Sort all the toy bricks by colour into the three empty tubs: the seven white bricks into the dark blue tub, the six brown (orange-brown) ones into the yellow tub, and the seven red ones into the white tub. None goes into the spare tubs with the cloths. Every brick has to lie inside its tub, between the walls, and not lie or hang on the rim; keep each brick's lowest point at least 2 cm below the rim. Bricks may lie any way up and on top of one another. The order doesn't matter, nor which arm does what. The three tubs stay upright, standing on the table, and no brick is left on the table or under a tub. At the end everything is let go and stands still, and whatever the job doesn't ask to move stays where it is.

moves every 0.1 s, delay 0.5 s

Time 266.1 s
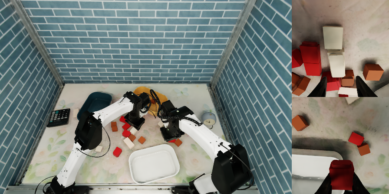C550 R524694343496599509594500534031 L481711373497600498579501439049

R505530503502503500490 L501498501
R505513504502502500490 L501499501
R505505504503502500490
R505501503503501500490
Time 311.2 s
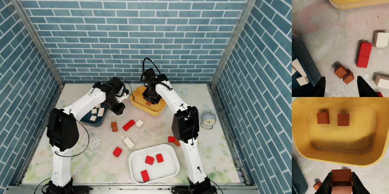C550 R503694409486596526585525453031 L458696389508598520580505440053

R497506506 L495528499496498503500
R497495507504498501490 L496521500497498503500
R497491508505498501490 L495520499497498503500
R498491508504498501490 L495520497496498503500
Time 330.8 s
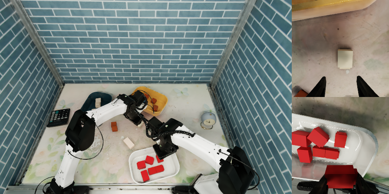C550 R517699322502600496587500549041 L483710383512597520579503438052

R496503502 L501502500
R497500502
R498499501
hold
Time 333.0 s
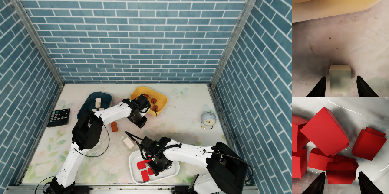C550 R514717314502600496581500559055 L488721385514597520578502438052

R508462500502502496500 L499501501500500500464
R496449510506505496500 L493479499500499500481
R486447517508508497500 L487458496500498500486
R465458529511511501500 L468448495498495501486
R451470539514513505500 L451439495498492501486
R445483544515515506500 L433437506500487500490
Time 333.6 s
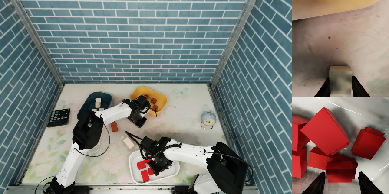C550 R514715315503600497581500559055 L488722385514597520578502438033

R442489546517516507500 L421445511501485500490
R442494547517517508500 L416459513500483501490
R443497547518517509500 L416467511499482501490
R444500548518517509500 L419471513500482501490
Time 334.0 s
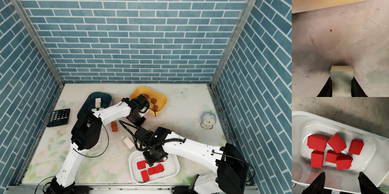C550 R505698323499600507584497554055 L484717383512598517579501439031

R444501548518517509500 L420470515502483500490
R444502548517516509500 L422481519503484500490
R445503548516516510500 L422492523503485499490
R448506548515514509500 L425506524503486499490
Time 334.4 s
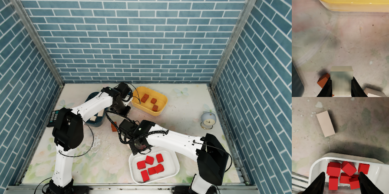C550 R487695336496597522591494541055 L461702390509597521589501455031

R450507548514513508500 L428517526504486499490
R451513546512510507500 L447535524504490500490
R452517545510507506500 L465551521503493500490
R471532530504504502500 L486549508499497500490
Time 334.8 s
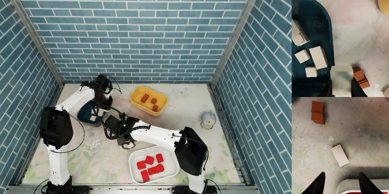C550 R470697349494593537596496527055 L435698398505597523597501475031

R487545516499502497500 L501537501497501500490
R500537507498502496500 L503516500
R501524506 L503503501
R499511505 L503500500
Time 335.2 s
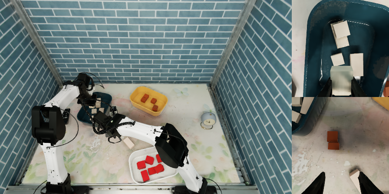C550 R454700363491587548598500518055 L411703406501596527600501493031

R498506504 L503500498
R498506504 L502500498
R498506504 L502500497
R499506503 L502500497
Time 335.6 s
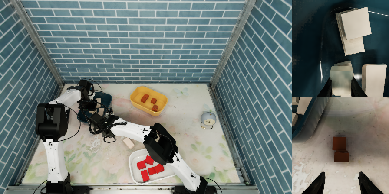C550 R449710367494587548599498517055 L409716407500597524600501495031

R500507502 L501500497
R501506501 L501498499
R501505501 L500497500
R501502500 L500496501
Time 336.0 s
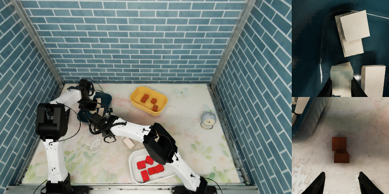C550 R449710367494587548599498516055 L410715408500597524600501495031

L500496501
L500497501
L500497501
L500497501
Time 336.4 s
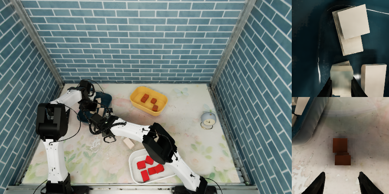C550 R448711368493587549599499516055 L410716407500597523600501494031

L500497501
L500497501
L500497501
L500497501
L500497500
L500497500
L500497501
L500497501
L500497500
L500497500
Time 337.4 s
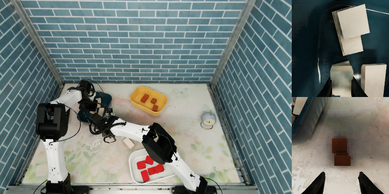C550 R449712368494587549599498515055 L410716407500597523600501493031

L500498500
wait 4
R496506507501499501500 L500502500500500500514
R493513513502499503500 L500501500500500500514
R494521516502499502500 L500501500500500500511
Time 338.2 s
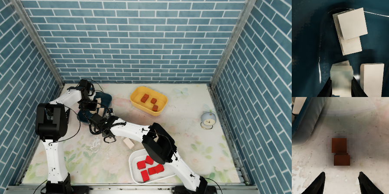C550 R449712368494587549599498515055 L410715407500597524600501493031

R496527516501499501500
R499524512
R499519508499499499500
R498510504
R497505502
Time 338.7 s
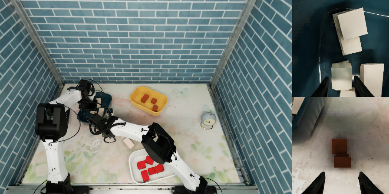C550 R448714369494587549599499515055 L410715407500597524600501493043

R495499502
R495496503501498502500
R495496503501498502500
R495496503501498502500
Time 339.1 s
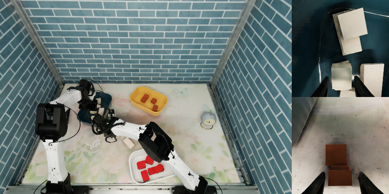C550 R449721373496587549599497514055 L410715407500597524600501493043

R495496502501498502461
R496496502500499502461
R500478497499500503479
R505459491497501503486
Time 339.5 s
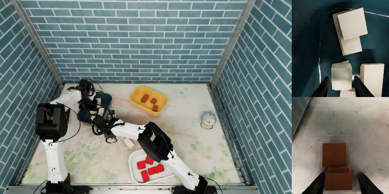C550 R449723373497587548599496514055 L410715407500597524600501493043

R518447497495503505486 L501477493499498500500
R529434506495506508486 L503453487499495500500
R538426528496511515490 L512444469495489500500
R545429543497514519490 L519440457492482499500
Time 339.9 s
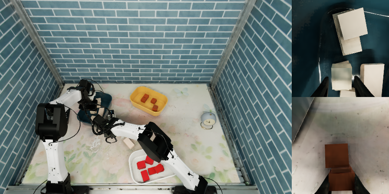C550 R449723373496587549599496515031 L410715407500597524600501493043

R551456548493517517490 L533456449491476498500
R552478546490518515490 L541474445490472497500
R549486543488518514490 L547491444489469497500
R548487540487517515490 L548501442488467497500
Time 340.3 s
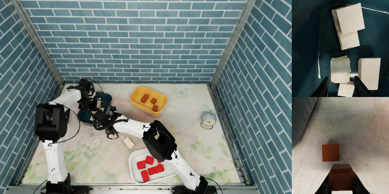C550 R453712374494589546599500513031 L411711404501597523600501495043

R546490544489517516490 L549508443487465497507
R546497545489516516490 L549513445486464498507
R542521546491515515490 L549516447486464499508
R536540547493513514490 L550518448486465500500
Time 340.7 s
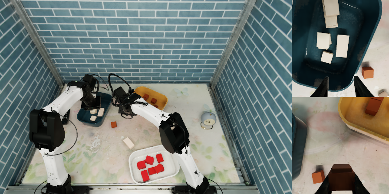C550 R471698394489589545598516492031 L425695392501598520599496511043

R521560532494509511490 L551520450488467500500
R507567525497507509490 L552523452489470501500
R496556506497503505490 L549529455491476502500
R490544493496500501490 L545534458492481503500
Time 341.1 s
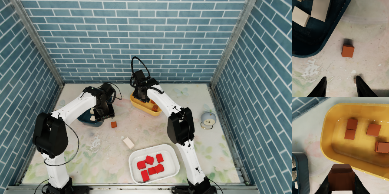C550 R489691414484588544591531472031 L444697376502600509593495537051

R490525492497499501490 L524536472494487505500
R490513494 L505534486495493506500
R493512493 L493526496496495506500
R494512493 L489518501497496506500
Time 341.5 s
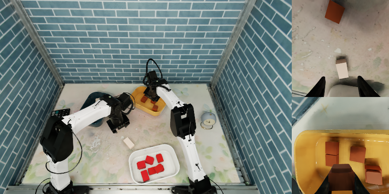C550 R502708426483590541584535458030 L464700360504600502582495557054

R494511493 L490513501498496505500
R494511493 L490512501498497505500
R495510493 L489512500497497506500
R495507495 L489510500497497506500
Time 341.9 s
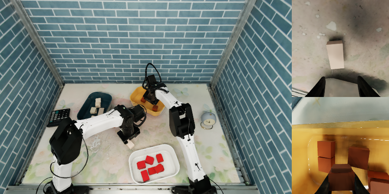C550 R501714426483590540584535458030 L475708351504600499578498563054

R499506495 L490509500497497506500
R501504498 L492506499498498505500
R502502499 L495501499
L498498500
